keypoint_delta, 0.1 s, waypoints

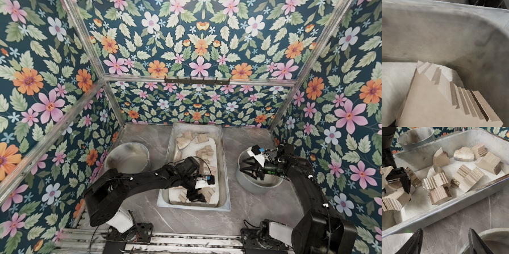R 264 647 364, -80 49 35, 46 14 88, 53. L 78 754 271, 69 70 -18, -11 -14 -98, 63. Camera 865, 1 72 69, 100 -1 0

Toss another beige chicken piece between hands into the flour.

R500498501499503497504504504 L499505499496501497496506487
